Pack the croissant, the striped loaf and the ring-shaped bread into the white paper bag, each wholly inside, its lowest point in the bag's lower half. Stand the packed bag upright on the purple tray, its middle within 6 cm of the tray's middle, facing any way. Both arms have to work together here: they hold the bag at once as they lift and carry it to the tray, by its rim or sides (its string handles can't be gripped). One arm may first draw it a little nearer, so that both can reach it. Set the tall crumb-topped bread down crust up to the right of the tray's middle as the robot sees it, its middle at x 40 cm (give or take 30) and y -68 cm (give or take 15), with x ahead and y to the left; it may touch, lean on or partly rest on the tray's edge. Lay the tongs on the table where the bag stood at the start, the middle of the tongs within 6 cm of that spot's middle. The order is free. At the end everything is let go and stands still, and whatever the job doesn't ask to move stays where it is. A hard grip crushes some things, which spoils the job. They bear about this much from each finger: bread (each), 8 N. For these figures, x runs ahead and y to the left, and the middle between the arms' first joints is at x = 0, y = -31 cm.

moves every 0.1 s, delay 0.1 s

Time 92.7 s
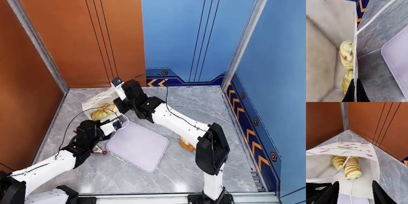C548 R457644386440547565571494570055 L440672374522539590541579456002

R510501526511512510500 L498494502487507501499
R511500525511512511500 L497492504488507501499
R513501523510512510500 L496494505490506501499
R513501520509510509500 L500501502491506502499
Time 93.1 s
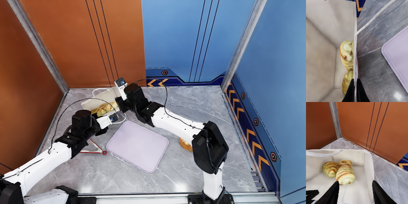C548 R458646392443535574578495562055 L438667377525547585542574447002

R514500516508509508500 L501505500491506502499
R513500514507508507500 L500504500493506502499
R513500512506508507500 L499500502495505502499
R512502511505507506500 L499498503497505502499
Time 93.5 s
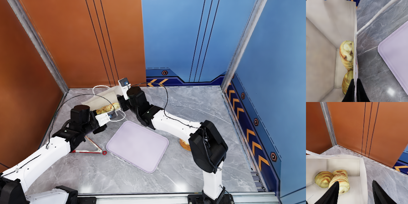C548 R460646396446525580583497556055 L438667377528554579541568439002

R511504508503506504500 L500498503497505502499
R510505506502504502500 L500498503498505502499
R509505504501503500500 L500499503498504502499
R509506503 L501500502499504503499
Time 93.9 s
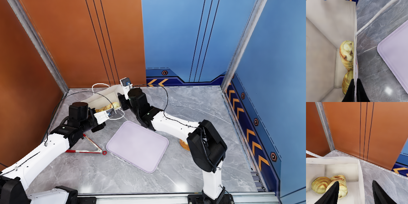C548 R461645398448520583585499553055 L437666378529556577541565436002

R509507503 L501501502500504503499
R508508503 L501502501500504503499
R507507502 L501502501501503503499
R504503501 L501501502501503502499
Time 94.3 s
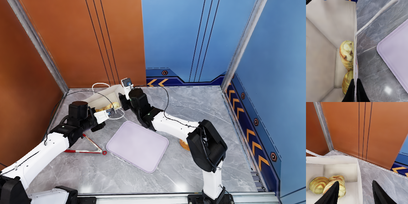C548 R462647399449520584585499552055 L437665378530557576540565435002

L501501502501502502499
R501498500
R501498499
R501498499
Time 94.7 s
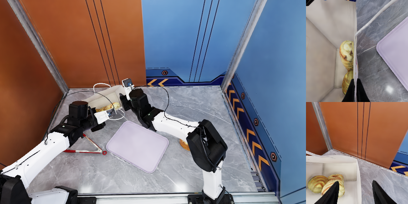C548 R463647399450521584586499552055 L437666378530558576537566435002

hold
R500497499
R500497500
R500497500
R500497500
R500497500
R500500503
R500502506
R499507512499500500500
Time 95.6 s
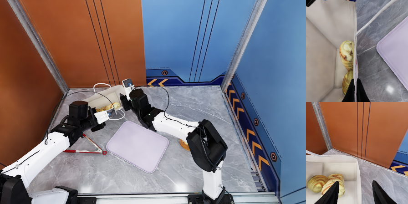C548 R463648399450521584586498551055 L437666378530558576537566435002

R496513516
R491517519
R488519519
R487515515
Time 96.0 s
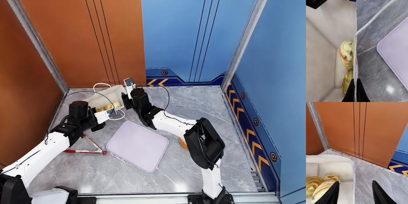C548 R464651403452522585587498549055 L437666378530557576537566435002

R488509512
R490502509
R491499507
R493499505501498501479
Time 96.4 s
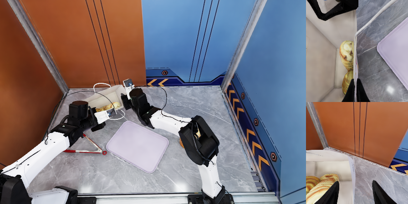C548 R463655406452523585587498550055 L437666378530557576537566435002

R493500504500498501479
R493501503500498500463
R493501503500498500474
R494502503500499500480
